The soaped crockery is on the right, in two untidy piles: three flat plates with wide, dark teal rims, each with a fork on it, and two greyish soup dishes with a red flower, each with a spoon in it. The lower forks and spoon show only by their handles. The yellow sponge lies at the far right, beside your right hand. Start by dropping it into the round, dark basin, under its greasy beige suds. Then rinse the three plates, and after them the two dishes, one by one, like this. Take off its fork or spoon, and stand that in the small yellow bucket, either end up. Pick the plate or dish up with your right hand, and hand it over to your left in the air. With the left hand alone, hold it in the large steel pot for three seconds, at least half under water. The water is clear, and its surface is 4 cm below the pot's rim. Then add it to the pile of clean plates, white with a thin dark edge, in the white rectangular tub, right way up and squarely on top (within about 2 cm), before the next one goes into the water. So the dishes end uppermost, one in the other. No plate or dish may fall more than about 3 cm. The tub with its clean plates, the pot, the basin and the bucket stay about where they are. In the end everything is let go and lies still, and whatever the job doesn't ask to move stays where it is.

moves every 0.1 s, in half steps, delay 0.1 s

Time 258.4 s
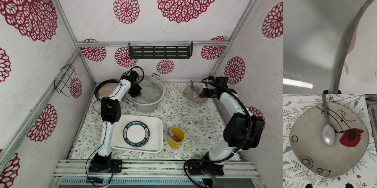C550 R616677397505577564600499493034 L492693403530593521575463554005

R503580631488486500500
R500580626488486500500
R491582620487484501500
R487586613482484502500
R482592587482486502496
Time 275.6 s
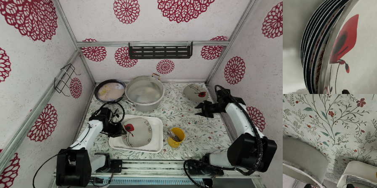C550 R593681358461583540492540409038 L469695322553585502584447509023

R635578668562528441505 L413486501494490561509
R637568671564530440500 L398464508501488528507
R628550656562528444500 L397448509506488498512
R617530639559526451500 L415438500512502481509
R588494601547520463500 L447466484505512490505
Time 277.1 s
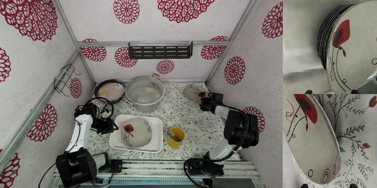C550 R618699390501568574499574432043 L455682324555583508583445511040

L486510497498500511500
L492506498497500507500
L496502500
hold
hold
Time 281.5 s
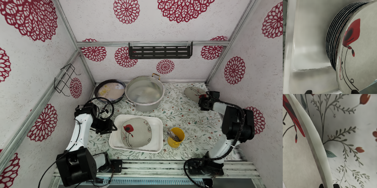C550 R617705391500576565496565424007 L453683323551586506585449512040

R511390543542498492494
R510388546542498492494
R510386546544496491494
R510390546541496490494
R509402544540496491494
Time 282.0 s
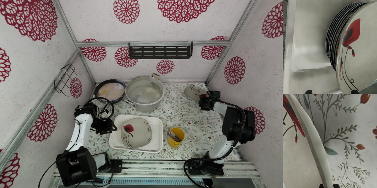C550 R617700391501574567495567426007 L453683323551586506585449512040

R508424542533496493494
R506446539526498493494
R506466532520498494494
R506474525516500495494
R504476521513500494494
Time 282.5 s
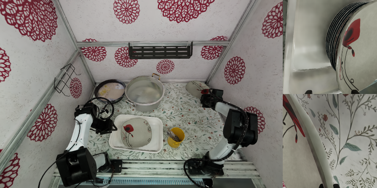C550 R618693395501566575497575434007 L453683323551586506585449512040

R504482517510500496494
R502490511505500497494
R502494506
R502498503
hold
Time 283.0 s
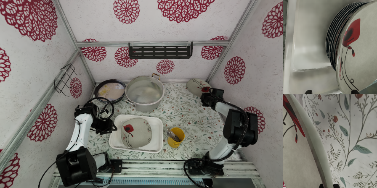C550 R618691396502563578498578437007 L453683323551586506585449512040

hold
hold
hold
R502506499
R502506499
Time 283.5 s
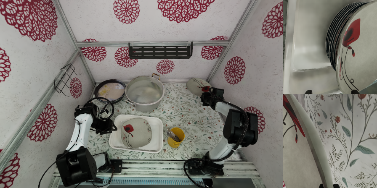C550 R619690397502563578499578437007 L453683323551586506585449512040

R502506499
R499506498
R499506498
R499506498
R483486487497494499494
R464466478497488499494
R438432462494478499494
R409398446493468497494
R390374442495462496494
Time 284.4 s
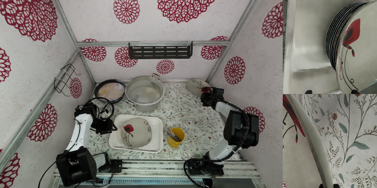C550 R614686393500566575503575434007 L453683323551586506585449512040

R381372440496458498494
R375394437493458500494 L518482524502494496500
R372424432484458501494 L534462550503486493500
R364456435478458502494 L559430588506476487500
R357472439477458501494 L574412616507466481500
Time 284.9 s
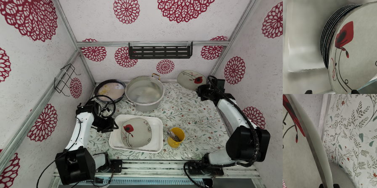C550 R592659388484562577523578441007 L458678328552585507584448513040

R351484448479460501494 L585402633508458479500
R349488456482462502494 L587400637507454477500
R350490470487464501494 L586400639506450475500
R356498483488466500494 L584398643506450475500
R360510492488470500494 L583398646507450474500
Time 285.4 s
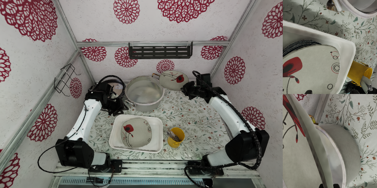C550 R560651384463564568539576449007 L476659352558578522573438527040

R364518494487472499494 L580398648508450476500
R384522493485476498494 L567412631509454480500
R403518493487480499494 L552422616508458483500
R445516492487490499494 L526454578505470490500
R477518491490496499494 L508476550504478495500
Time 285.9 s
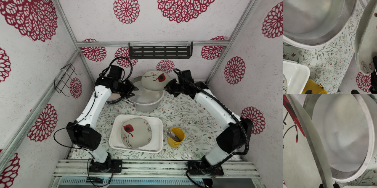C550 R535650385452565559549576457007 L491642374561570537558429539040

R498520489487502499494 L497492528503486498500
R504522491487502499494 L495494522506490501500
R504522491487502499494 L497494521507494500500
R505520492490502499494 L497494521508494502500
R503518493490502499494 L497494518508496502500
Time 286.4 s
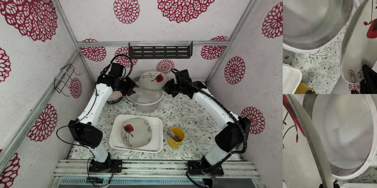C550 R534651384452566558549575456007 L490642375560570539555429543040

R502516496493502500494 L498496515507498500500
R501512497 L501496509
R501506497 L502498506
hold
hold
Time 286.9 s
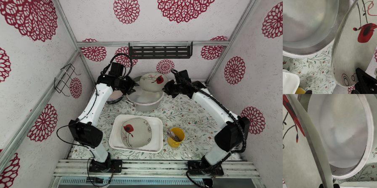C550 R534653383453568556549573452007 L490641378559569542555427541040

hold
L499504498
L499504498
L499504498
L501504497
L501504497
L501504497
L499504498
hold
hold
L501502497
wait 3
L511510502499500498500
L521520510497500495500
L528526518496500493500
L534524523498500489500
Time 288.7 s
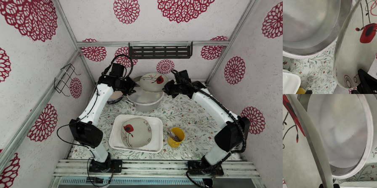C550 R535653383453568556549573452007 L492645378559570540555428543040

L534520523501498490500
L534516523502498492500
L539518527503498493500
L543524534504498495500
L539528532502496496500
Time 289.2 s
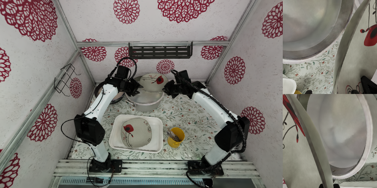C550 R535653383453568556549573452007 L499651382562568538553427543040

L534524531503494498500
L518510524506494498500
L507498519506494498500
L502492515506494498500
L500492512504494500500
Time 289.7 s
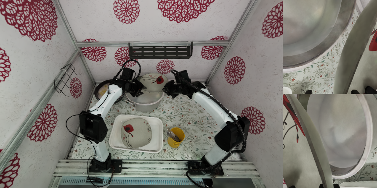C550 R535653383453568556549573452007 L503655384563568538553427543040

L499494510502494499500
L499494510
L500496507
L502496506
L500494504
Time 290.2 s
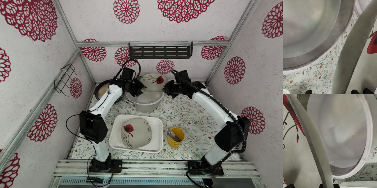C550 R534653383453568556549573452007 L503655385562568540552427544040

L501496502
L501496502
L503496501
L503496501
L500494500
L500494500
L500496500
hold
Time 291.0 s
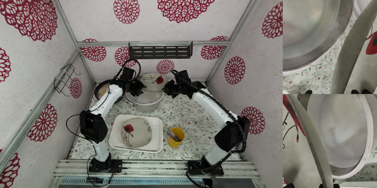C550 R534653383453568556549573452007 L503654385562567541552426544040

hold
hold
L500498500503500501461
L500498500502500499461
L500498500500500500483
L499500498499498498495
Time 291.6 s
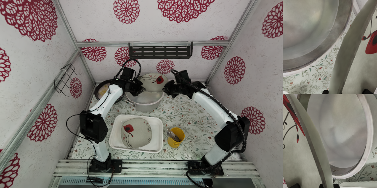C550 R535653383453568556549573452007 L503654386562567541553426542006

L499500498497498499495
L497500499497498499495
R505530490490500495494 L505468504509500492495
R513560480478502488494 L511438510519502485495
R518578472470502483528 L515418512527504483495
R522596464464502480528 L519398514534506479495
R524600463461502480520 L519398514534506479495
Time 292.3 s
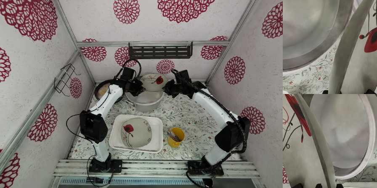C550 R534649384451564559547576456033 L503655385561568540552427545006

R528620458453504475500 L522394517539510480495
R540604444453504475500 L522394517540512481495
R555582427453504475500 L522394517542512480495
R589574405457504470510 L521394518542512480495
R619576389462504467510 L521396518543512482495
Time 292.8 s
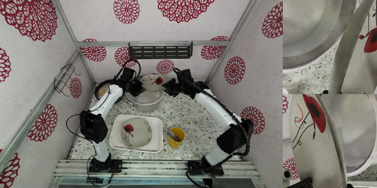C550 R537644381450562560547578459038 L503655385562568540551427546006

R638610400475504461525 L521396518541512483495
R640648418482502457520 L520400516540510484495
R634670443490502454530 L517406515537508484495
R627664462497500454520 L516420514531506485495
R609638473501500461522 L512444516523504488495
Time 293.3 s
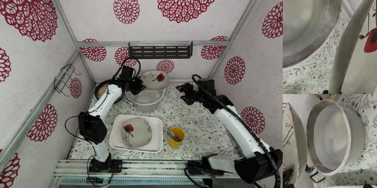C550 R562646369460554574555579473082 L505645385566560545549420535006

R591612480502500466512 L509472518515502493495
R554602485488498474507 L505498516506500498495
R527608487474498481500 L500514512
R511620488460498485500 L485534521492496510495
R511632484450502489500 L469552534485494517495
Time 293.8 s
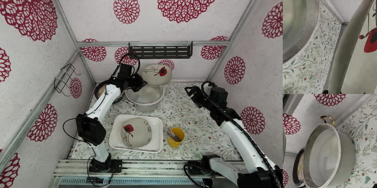C550 R572643368464538585564577492094 L506640386570554547546416527006

R513638483446504489500 L447580550475492528495
R514642481444506490500 L423616561464490540495
R513636480445506492500 L413648558454488546495
R511616476451504493500 L414668543447488550495
R511586472461504494500 L434676519447490548495
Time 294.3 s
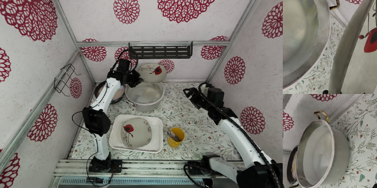C550 R572653369465548581566574485094 L497648401559566546557425535006

R511558472469504496500 L453672501450494544495
R507544474476504496500 L470664486454496539495
R507536477480502498500 L479654482459496536495
R503528482483500499500 L487650480462496534495
R500520486488500500500 L494650475462498534495
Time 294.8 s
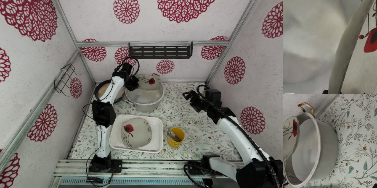C550 R573658367467556576567571476094 L492671405544582536568443547006

R499512491493500500500 L494646473463498531495
R498504497 L491640470463496528495
L482608471468496525495
L476578470474494519495
R498496501 L475560468477494517495
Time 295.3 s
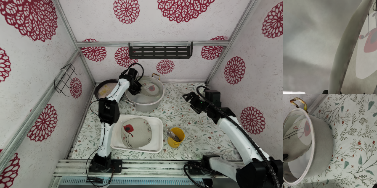C550 R573660366468559574567570474094 L494685406537588529573453551006

L477554467476496515495
L479556466476496515495
L477556465474496514495
L479554463475496513495
L481550462474496512495
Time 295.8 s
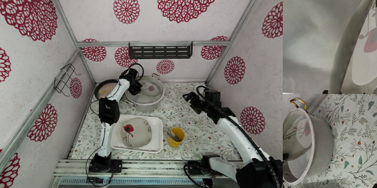C550 R573660366468559574567570474094 L493687406534589529573455551006

L485538465479498508495
L489524471484498505495
L494512480490500504495
L498502489
L500498496
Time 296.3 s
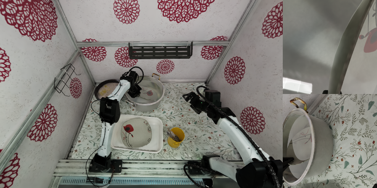C550 R573660366468559574567570474094 L491692402530593521575463556006

hold
L503496501
L503496501
L503496501
L503496501
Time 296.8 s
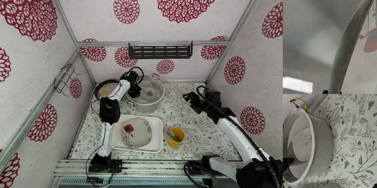C550 R573660366468559574567570474094 L491692402530593521575464556006

L501496502
L501496502
L501496502
L499496503
L499496503
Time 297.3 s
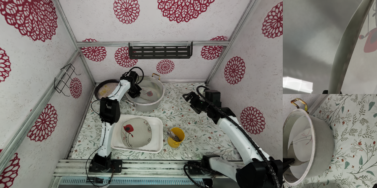C550 R573660366468559574567570474094 L491692401530593521575464556006

L501496502
L501496502
L501496502
L499496503
L499496503
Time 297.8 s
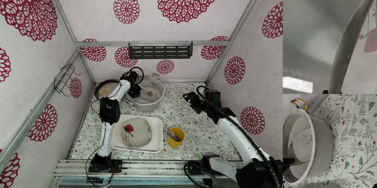C550 R573660366468559574567570474094 L491692401530593521575464556006

hold
hold
hold
hold
hold
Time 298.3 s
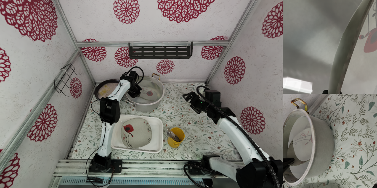C550 R573660366468559574567570474094 L491692402530593521575463555006

hold
hold
hold
hold
hold
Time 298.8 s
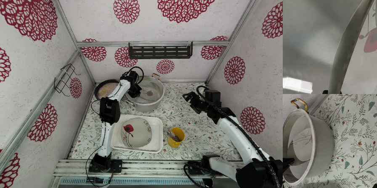C550 R573660366468559574567570474094 L491692402530593521575463555006

hold
hold
hold
hold
hold
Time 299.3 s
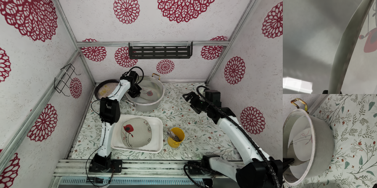C550 R573660366468559574567570474094 L491692402530593521575463555006

hold
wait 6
L498472497502500496495
L494446494506502491495
L490400492511504488495
L485358488517508482495
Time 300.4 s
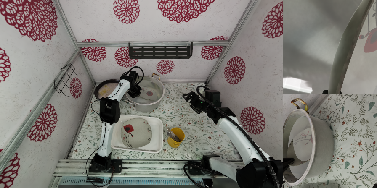C550 R573660366468559574567570474094 L492691401531593520574463555006

L478322481524510478495
L473304472527512476495
L467326426523520476495
L465358385517530478495
L465406344506538480495
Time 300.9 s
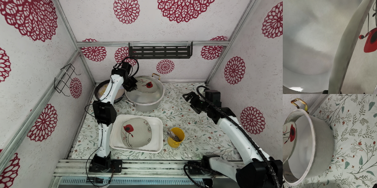C550 R573660366468559574567570474094 L485663396542586529572449547006

L470440330501542483495
L474472332502544480495
L475490334503544479495
L475506338506542475495
L477512341511540472495
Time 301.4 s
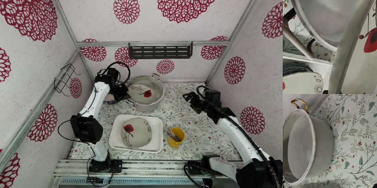C550 R573660366468559574567570474094 L475658364552583519576445533006

L482526345513538468495
L487536349515538464495
L491546356516536461495
L495554361515534460495
L504566384513530461495
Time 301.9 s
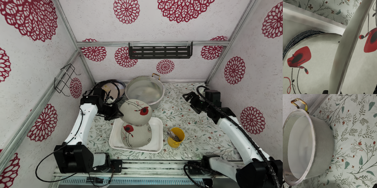C550 R573660366468559574567570474094 L465668336562577516575436517006

L513576402509528461495
L526572433504524465495
L532562461500518467495
L534526479501510468495
L533502484498506468495
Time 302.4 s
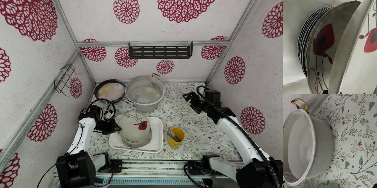C550 R573660366468559574567570474094 L463685325566574513574433504006

L533488481491502468495
L533488474487502468495
L535490469484502467495
L533490467482502469495
L533488470482502469495
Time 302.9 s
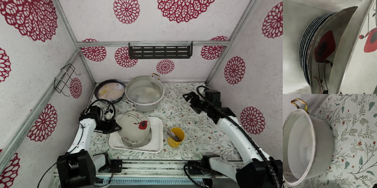C550 R573660366468559574567570474094 L464685326568572515573431501006

L529484475486500474495
L524482482490500478495
L520482487494500483495
L515486493497500488495
L510490496499500491495
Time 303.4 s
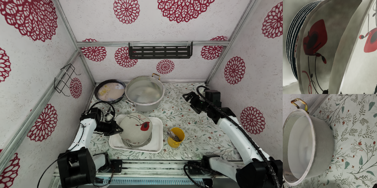C550 R573660366468559574567570474094 L466684323574566511566425505006

L504494500
hold
hold
hold
hold
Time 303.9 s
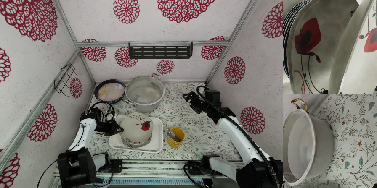C550 R573660366468559574567570474094 L467683323576564511564423505006

L500522500
L502542499
L503564501
L500572507
L499558513507500503495
L497542518508500502495
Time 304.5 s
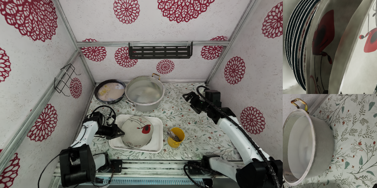C550 R573660366468559574567570474094 L468694321577563508563423508006

L490532514506500510495
L481542507503502519495
L473548503500502526495
L468554499499502532495
L467550497499502532514
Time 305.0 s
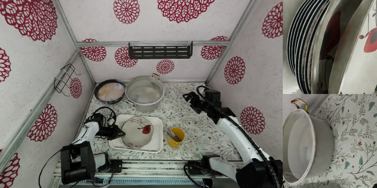C550 R573660366468559574567570474094 L469695321578562509561421508006

L466544498499502532511
L462540496496502545511
L449546494491502567500
L442536492488502589505
L433528491482500606500
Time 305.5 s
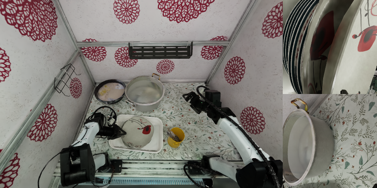C550 R573660366468559574567570474094 L470693321575566508566425505020

L427520490479494613505
L421514491480490617500
L407504495488486593512
L393494504496482569510
L388490510502482541528
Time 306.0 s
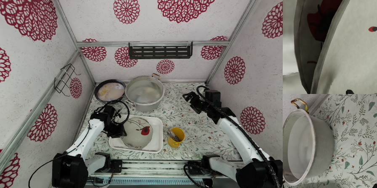C550 R573660366468559574567570474094 L466690318544590497590456507034

L399482510508490523524
L416476506512500507536
L435472501512506497524
L451472498510510494526
L463476495507512493515
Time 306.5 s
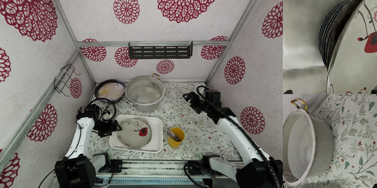C550 R573660366468559574567570474094 L456680322556582511581443513087

L469496489502514503508
L471512485497512514500
L472524482493512523500
L466528484489508528500
L463532486489506531500
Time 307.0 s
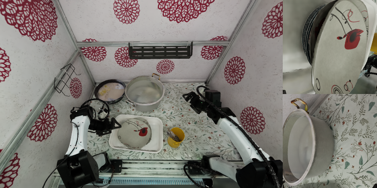C550 R573660366468559574567570474094 L457676322566574513574433506094

L463532486489504531500
L461532487489504531500
L464532488490504530500
L465530487489504528500
L469526489493502526500
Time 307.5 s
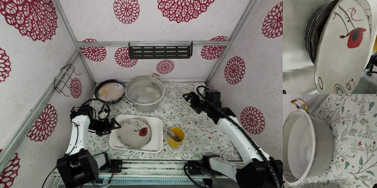C550 R573660366468559574567570474094 L456677322563577511577436507094

L472522489493502523500
L479518492495502518500
L482512495497502514500
L488508496496500509500
L492504498
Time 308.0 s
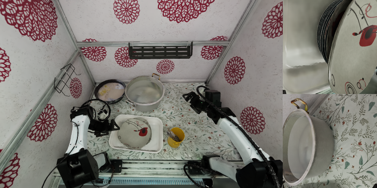C550 R573660366468559574567570474094 L453679320557582508582443507094

L497502499
hold
hold
hold
L510498494497488507489
